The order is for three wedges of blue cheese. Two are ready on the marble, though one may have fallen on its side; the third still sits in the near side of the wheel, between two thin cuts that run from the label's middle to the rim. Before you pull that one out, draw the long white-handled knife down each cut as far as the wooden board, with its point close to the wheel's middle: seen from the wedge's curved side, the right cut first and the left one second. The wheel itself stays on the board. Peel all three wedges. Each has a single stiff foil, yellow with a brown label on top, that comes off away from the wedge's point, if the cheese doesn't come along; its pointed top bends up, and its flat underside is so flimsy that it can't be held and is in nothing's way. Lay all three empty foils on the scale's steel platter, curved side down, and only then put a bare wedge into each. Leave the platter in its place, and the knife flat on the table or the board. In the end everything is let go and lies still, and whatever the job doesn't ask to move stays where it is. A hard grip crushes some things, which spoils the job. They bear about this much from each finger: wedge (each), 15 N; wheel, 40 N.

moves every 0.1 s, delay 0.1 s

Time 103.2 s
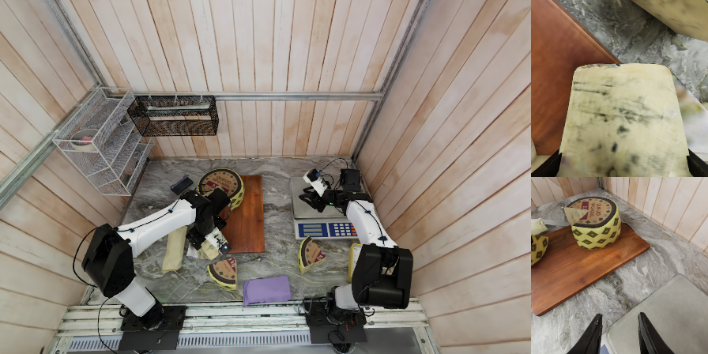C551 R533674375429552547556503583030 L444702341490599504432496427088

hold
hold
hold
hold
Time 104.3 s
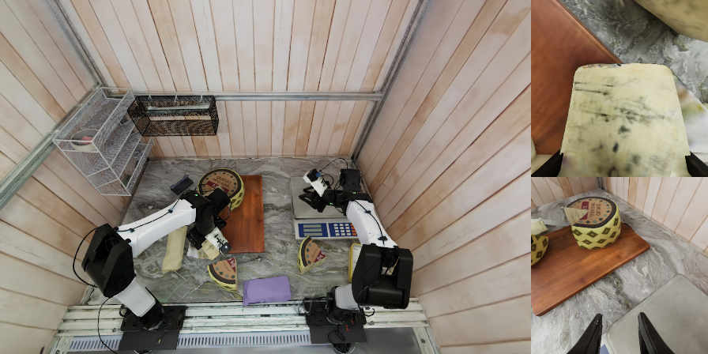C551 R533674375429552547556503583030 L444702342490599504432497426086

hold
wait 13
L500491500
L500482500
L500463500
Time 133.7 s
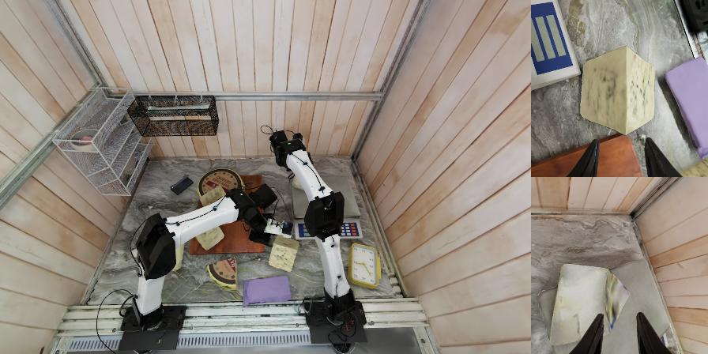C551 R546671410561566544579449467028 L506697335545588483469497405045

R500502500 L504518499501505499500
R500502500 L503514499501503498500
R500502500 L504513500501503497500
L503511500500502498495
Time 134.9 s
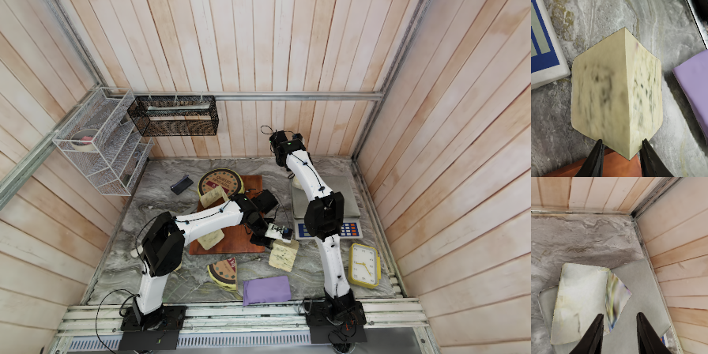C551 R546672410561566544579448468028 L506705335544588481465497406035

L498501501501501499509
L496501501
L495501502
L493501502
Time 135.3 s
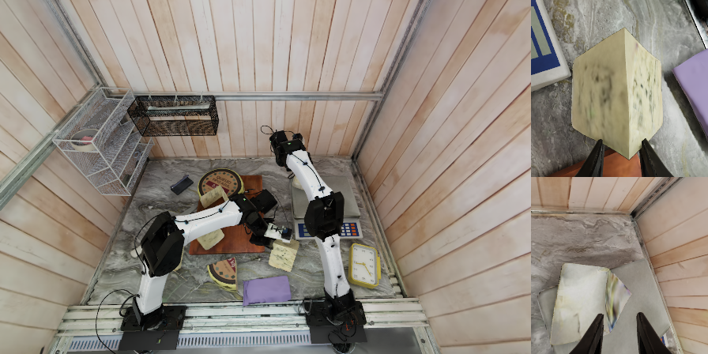C551 R546672410561566544579448468028 L506705335546587480464498407035

L491501503
L489502503
L488502503
L486502504500499503500
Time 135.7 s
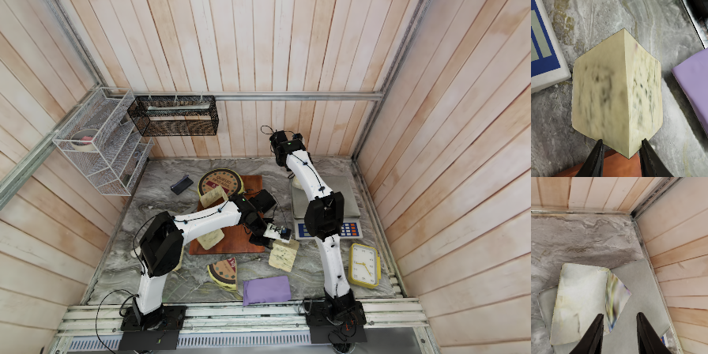C551 R546672410561566544579448468028 L506705335547586480463499407035

L484503505501498504500
L484503504501498505500
L485503504501498506500
L486502505501497506500
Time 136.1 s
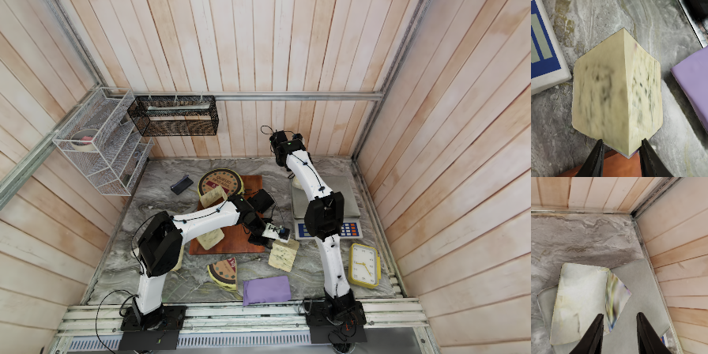C551 R546672410561566544579448468028 L506705335549585479462500408035

L486502505501497506500
L486502505501497506500
L486502505501497506500
L487502504501497506500
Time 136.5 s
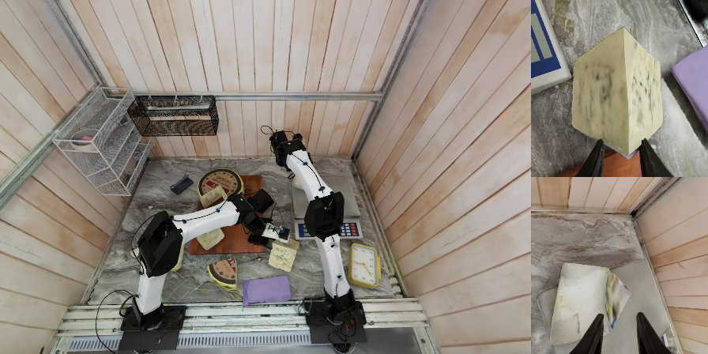C551 R546672410561566544579448468028 L505705335549585479462499408035

L489502503501498505500
L495501501501499503500
L501498498
L505496497
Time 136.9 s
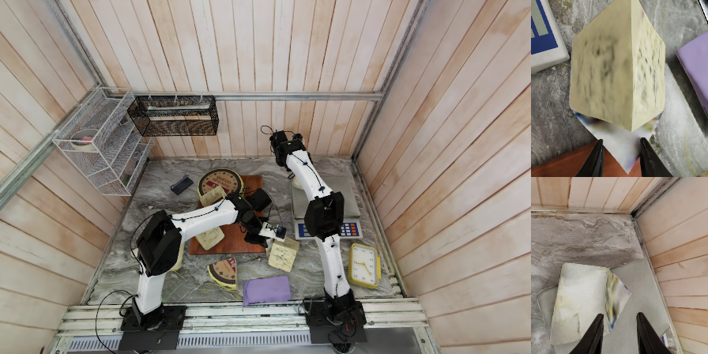C551 R546672410561566544579448468028 L501707337543588482465498407035

L506495497500501497500
L505495498499501497500
L505495498499501497500
L504496498
L504496498
L504496498
L504496498
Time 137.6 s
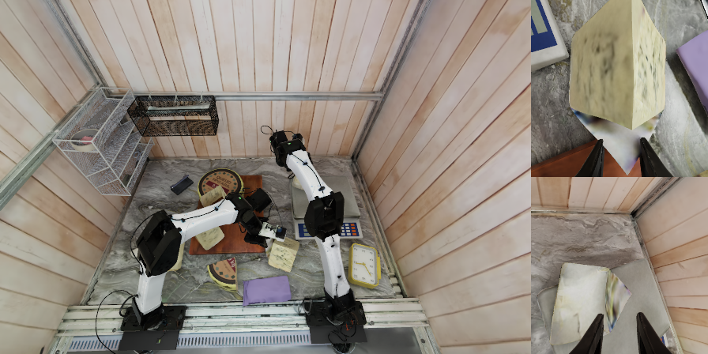C551 R546672410561566544579448468028 L501707337543589482465498406035

L504496498
L503497499
L502497499
L501498500
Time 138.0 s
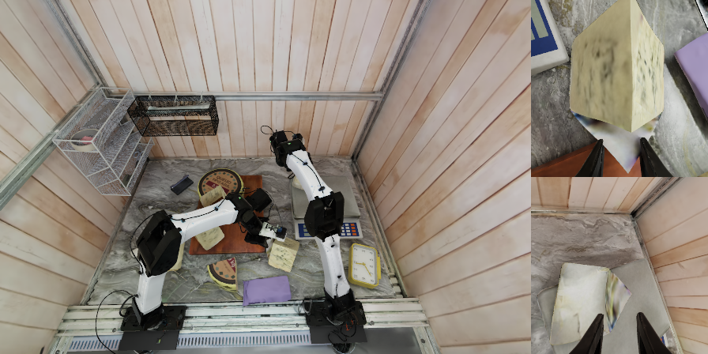C551 R546672410561566544579448468028 L501706337544588481464498407035

hold
L501498501
hold
hold
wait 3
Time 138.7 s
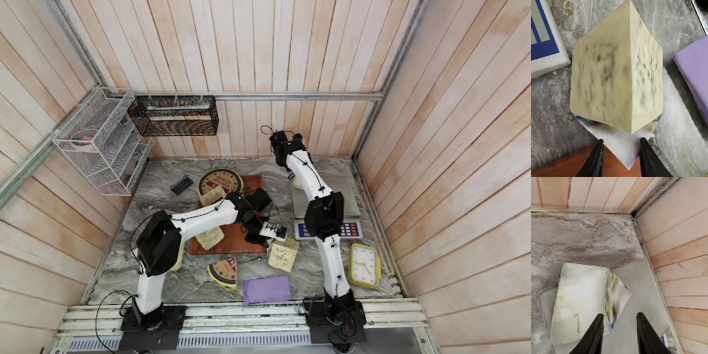C551 R546672410561566544579448468028 L502706337545587480464498407035

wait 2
R501508502499501498500
R502517504498501496500
R504524506497502494500
R505527507497502493500
R506524508499502492500
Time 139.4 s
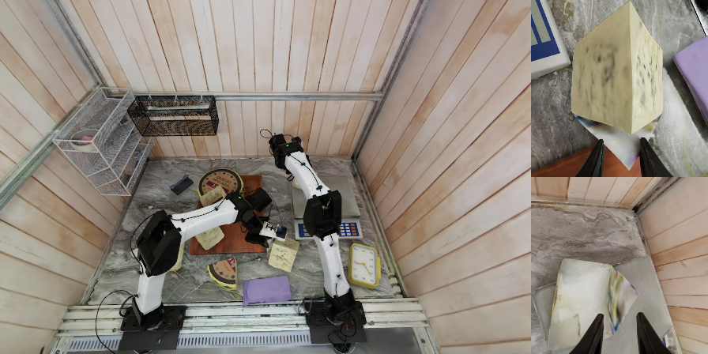C551 R546678410563567541578445470028 L502706337545587480464498407035

R507521508500502492500
R507519508500503493505
R506518509500503493505
R505519507500503495500
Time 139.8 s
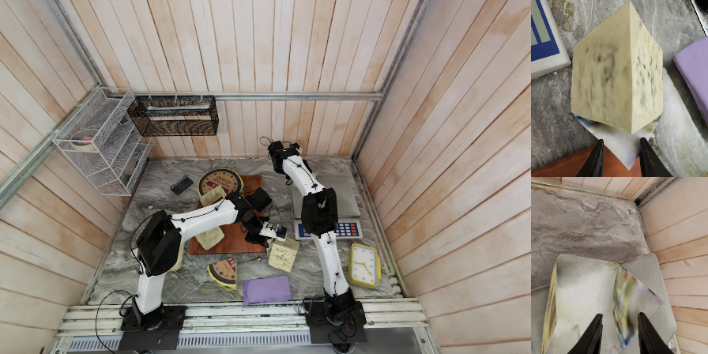C551 R548688412567564537574439472031 L502706337545587481464498407035

R503515505501504498500
R502512505503504500500
R502513504503505500500
R501512504502504500500
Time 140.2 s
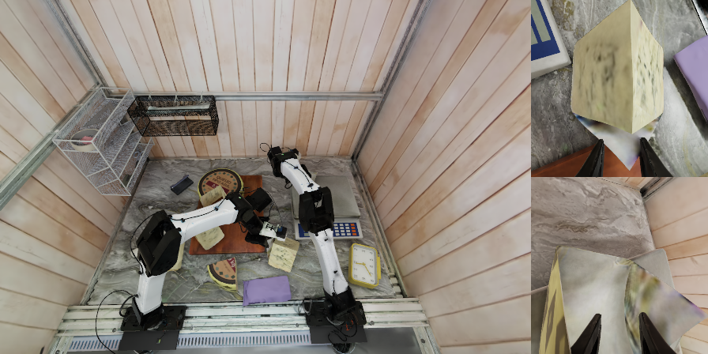C551 R549696412569564533572436473032 L502706337545587481464498407035

R501512504502503501500
R500508504503502501500
R500505503504502501500
R500507502503502501500
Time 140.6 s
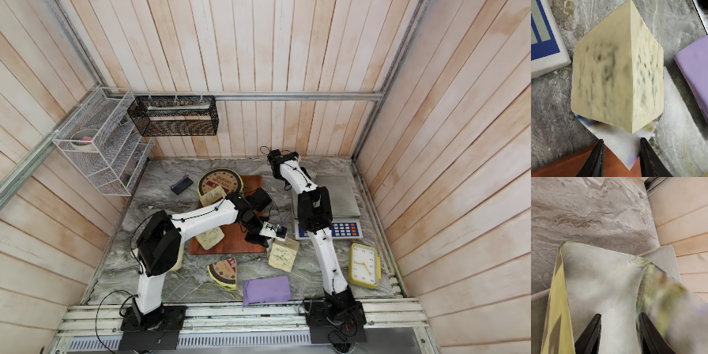C551 R549701413570564531571436472032 L502706337545587481464498407035

R500508501503501500500
R500505502
R499505501
R499504499500501502509
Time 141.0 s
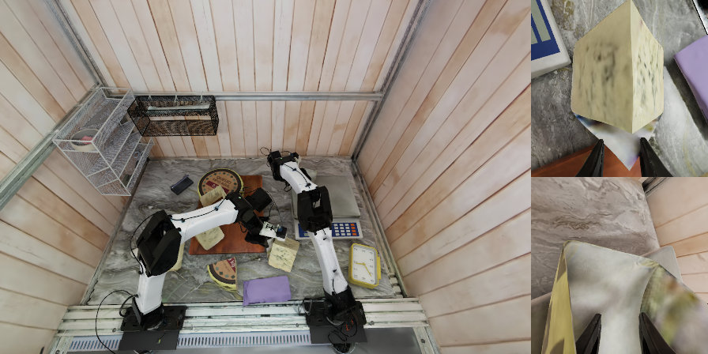C551 R549702413571562532570435470032 L502706337545587481464498407035

R501503498500501502509
R501503498500501503514
R501503498500500504510
R502503497500500505515
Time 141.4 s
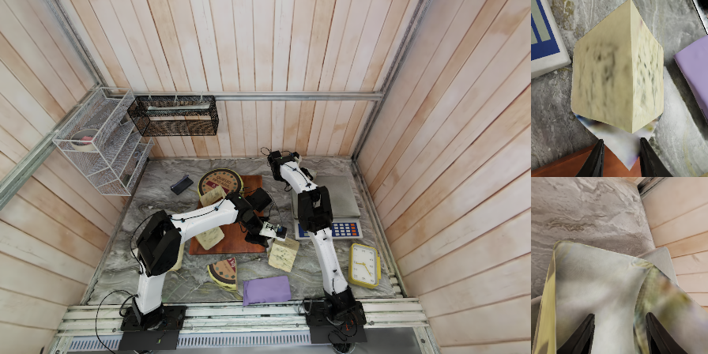C551 R551700413573560532568434469046 L502706337545587481464498407035

R501503497499500505510
R502503497499500505514
R501504497498500505509
R502503497499500505514
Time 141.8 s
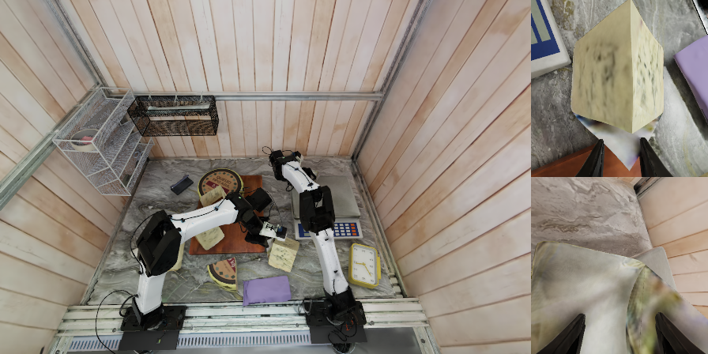C551 R552699412573560532568434468064 L502706337545587481464498407035

R502504497498499504510
R502504497499499506513
R501505497499499506508
R502505497500499508511
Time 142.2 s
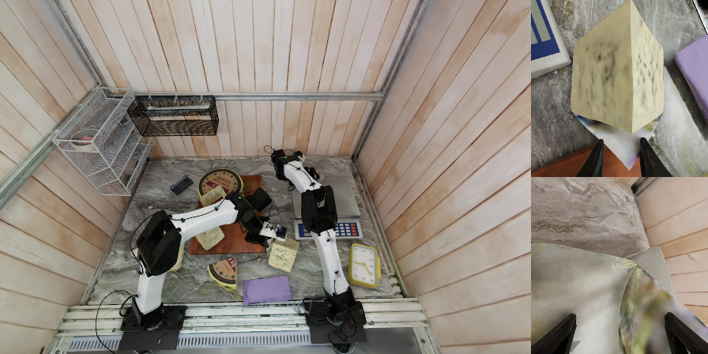C551 R554698412572561532569435468080 L502706337545587481464498407035

R502506497500499509507
R502506497500499510510
R502507497500499510507
R500506498500499508500
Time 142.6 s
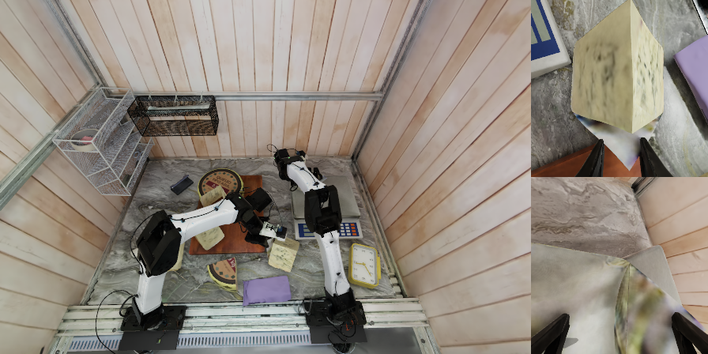C551 R555697411569564534572440466092 L502706337545587481464498407035

R498507498499499506500
R498506499498499505500
R498506498498499505500
R497503498497499503500
R496499499497499502500
R495495499496499500492
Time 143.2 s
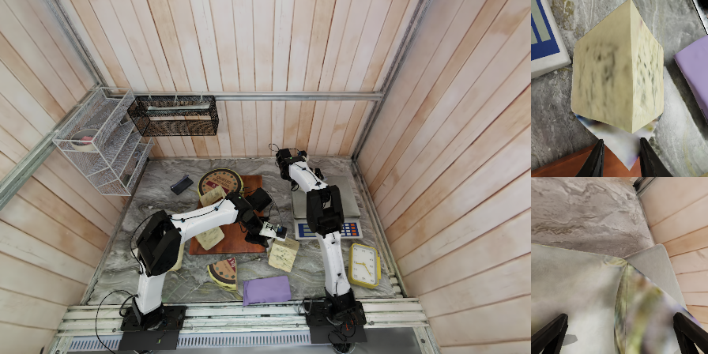C551 R556698411568565534574442465094 L502706337545587481464498407035

R493492501497499499492
R493484501498498498491
R494475501500498498495
R495465501502498498492
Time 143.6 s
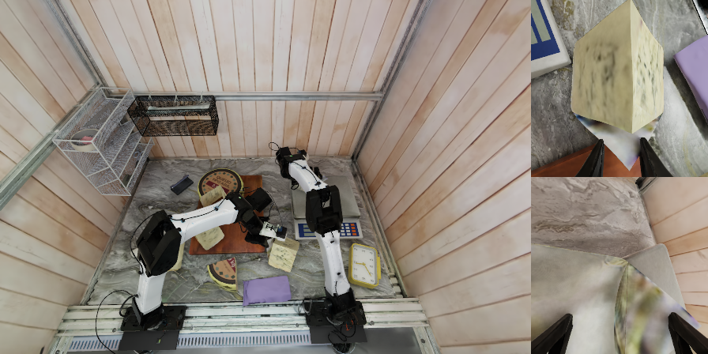C551 R555697411567567532574441467084 L502706337545587481464498407034

R494459501504497498495
R494456500505497499492
R494452499505497499495
R494448500507497499495
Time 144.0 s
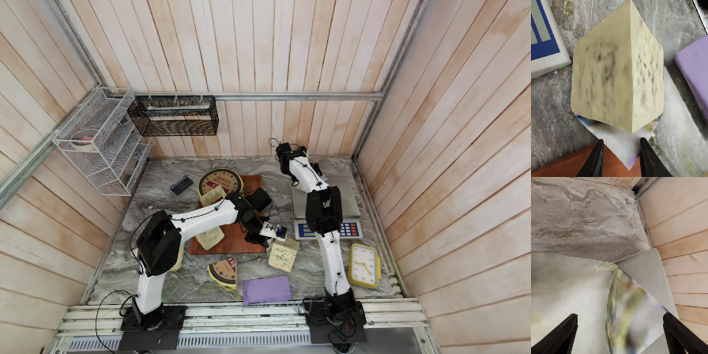C551 R555691412567567533574441469074 L502706337545587481464498407034

R494449500507497499500
R495460497506497499500
R495466497505498499500
R496470497505499499500
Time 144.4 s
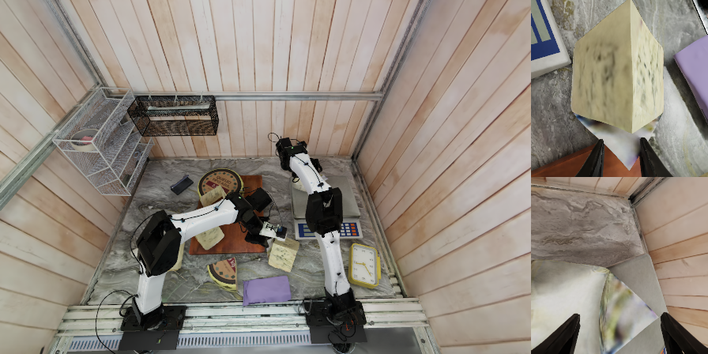C551 R554685412566566535575442469071 L502706337545587481464498407034

R496472498505499499500
R496473499506499499500
R495474499506499499500
R496475499506499500500
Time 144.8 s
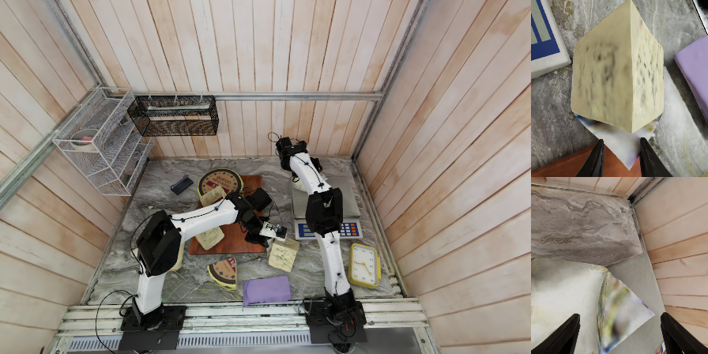C551 R554683412566566535575441470071 L502706337545587481464498407034

R499479500505500499500
R502486500504501499500
R503496501
R502504500
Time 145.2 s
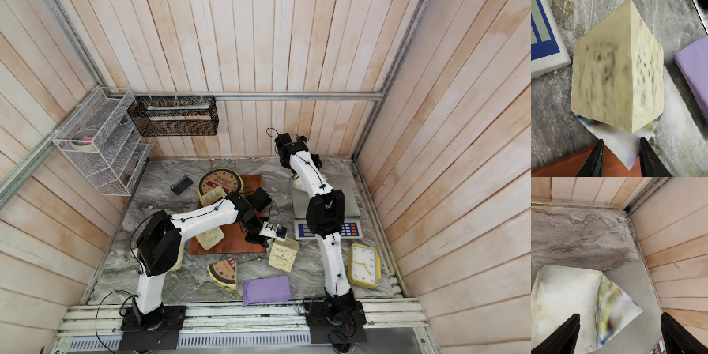C551 R553676412566564540576443467071 L502706337545587481464498407034

R501505500
R501506500
R501506500
R501506500
R501505500
R500505500
R500504500
R500504500
R500504500
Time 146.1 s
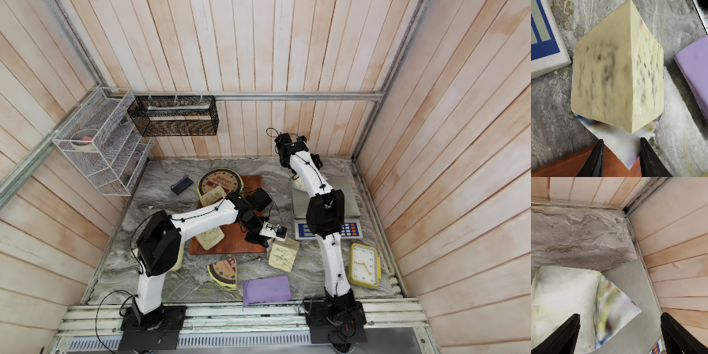C551 R553676412566564539575443467071 L502706337545587481464498407034

R500503501
R500503501
R499502501
R499501501
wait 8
R499497495 L500500500500500500524
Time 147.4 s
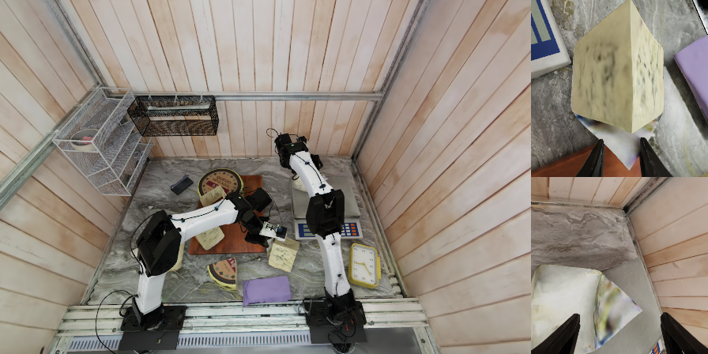C551 R553677412566564539575443467071 L502706337545587481464498407034

R498492490 L500500500500500500524
R497483478499499501500 L500500500500500500514
R496472468
R499460456500495509492
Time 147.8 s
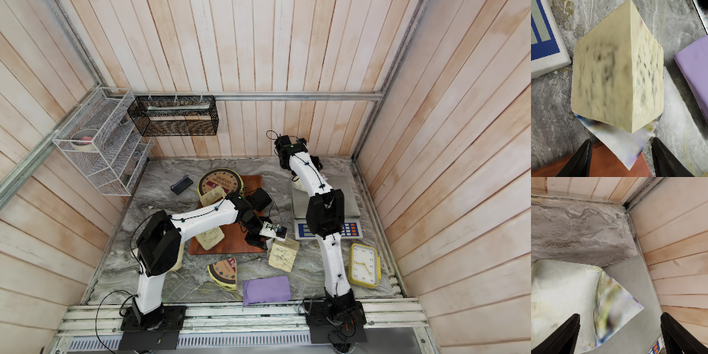C551 R553678409567565537574441468071 L502706337545587481464498407058

R503453450502492517492
R508456444501489524484 L500490500500500500509
R508462446501486528485 L500480500500500500509
R508475446499484530484 L500471500500500500514
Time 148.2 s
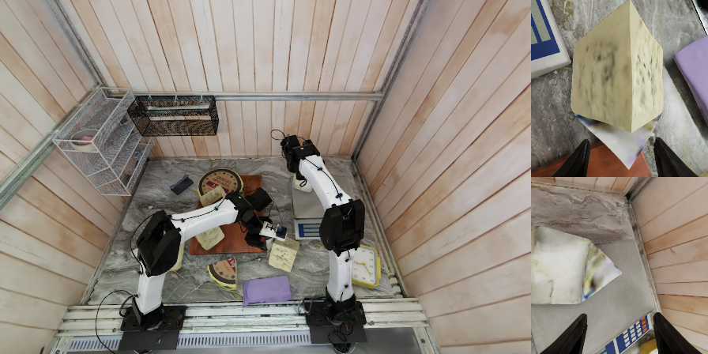C551 R555667393555573541584452473054 L502705337545587481464498407064

R504485445497481531489 L499468499500500500509
R499491443497479532485 L499475496498492501508
R496492441498478532489 L500482494495485502500
R492493450499480528491 L504486492491472503509
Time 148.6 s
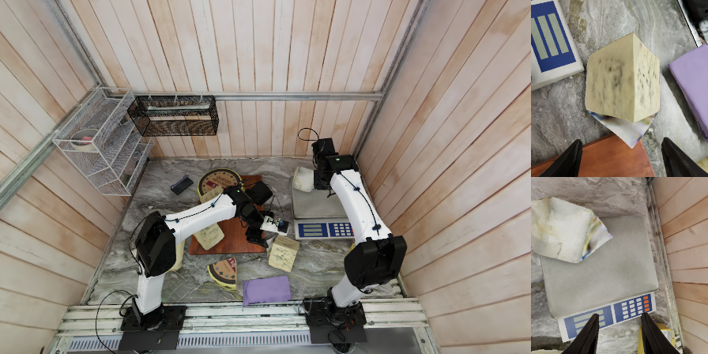C551 R562662375527586543596478483034 L503696338546587482466499406077

R488493459500481524495 L508487492487461503508
R484497475499484516500 L510487493485453503510
R484501485498488510500 L511488495484449502506
R486501491499491506500 L512490498483447501506
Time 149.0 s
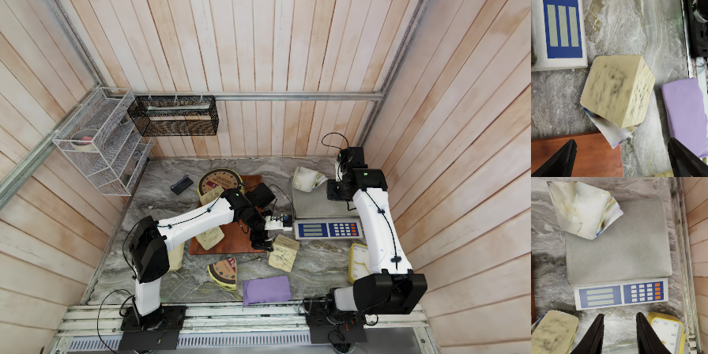C551 R563660364506589545600497493027 L506691333548587489498488401089

R489500493500493504500 L512493499483446499500
R492499493500495503500 L512496500482446497500
R492498494500495503500 L512497500482445495500
R494497494501497502500 L514497501483445492500
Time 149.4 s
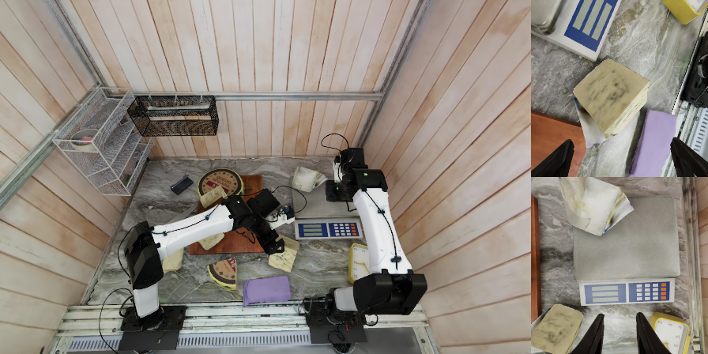C551 R561661364501590544600500497027 L509689330550587499543473414093

R496497495501498502500 L515497502483445491500
R498498497 L513496503486452491500
L511496505489459491500
L506497507493471493500
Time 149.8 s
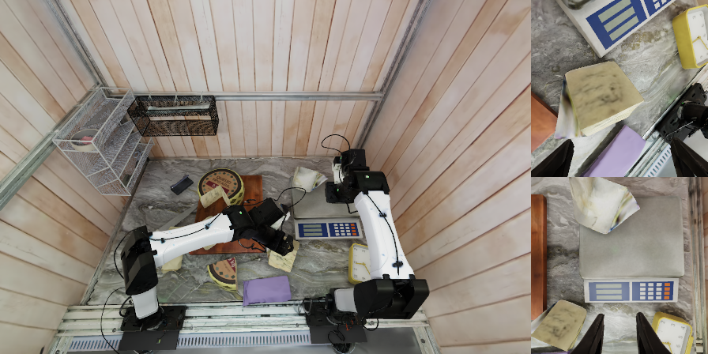C551 R560660362498589545600502500027 L514688327552585509574459447093

L503498508497481495500
L502498508500489497500
L501498507501493498500
L500499505501495499500
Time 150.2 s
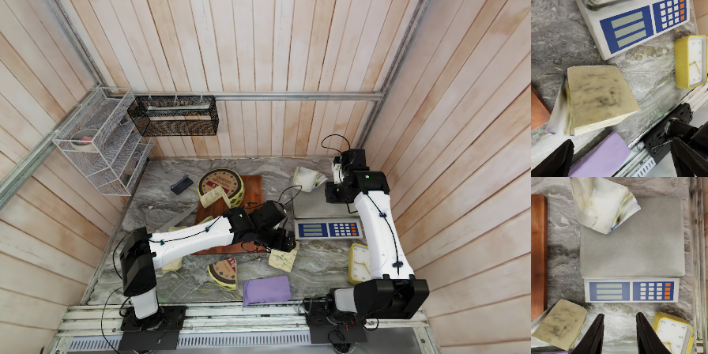C551 R560660362498589545600502500027 L515688328553584513581455462093

L501499505502496499500
L501499504502497499500
L500500502
hold
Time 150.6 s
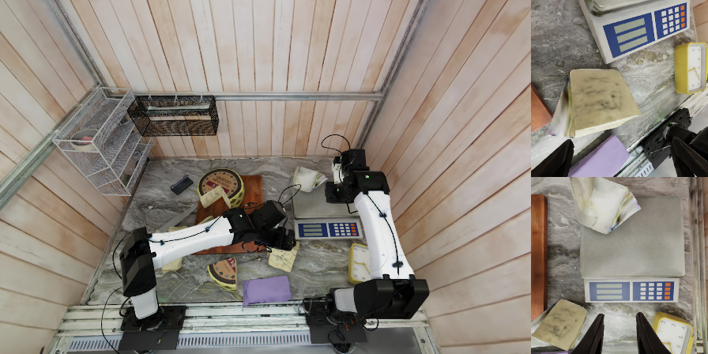C551 R560660362498589545600502500027 L515688329553583516582454465093

hold
hold
hold
L500507499500503499500
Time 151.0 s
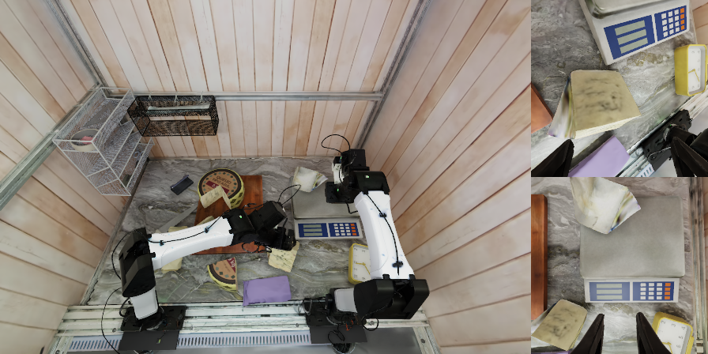C551 R560660362498589545600502500027 L515688329553583517582454465093

L499514500501505499500
L499520500500505499500
L501521502501505498500
L503519504501504498500
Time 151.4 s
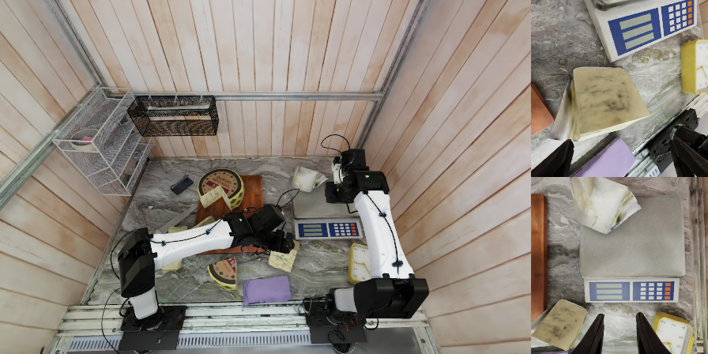C551 R560660362498590544600502500027 L514692328553583517582455464093

L504519505501504498500
L499516507500503498500
L492517510500503499500
L486517511
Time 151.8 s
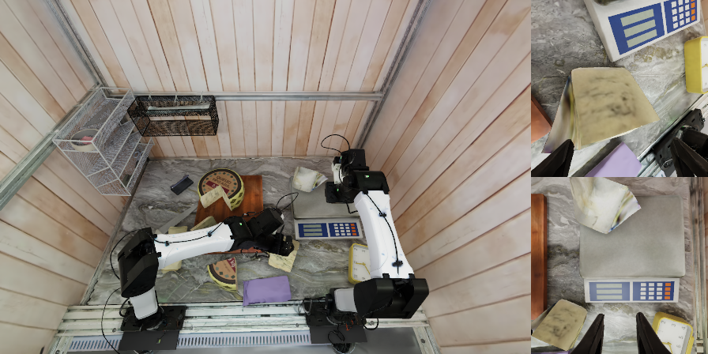C551 R560660362498590544600502500027 L514697329555582517580454462093

L484513512
L484507511500503498500
L485504511500503497500
L498498504500503498500
